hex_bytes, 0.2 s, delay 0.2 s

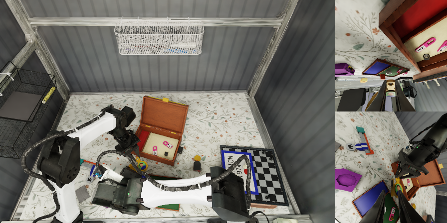R -163 720 288, -24 61 75, 54 -56 63, 29. L -143 794 389, 37 88 -30, 80 -13 59, 19. Camera 882, 0 77 63, 100 0 0

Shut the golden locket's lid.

8078097F8800800800B68800800800800800800FFF
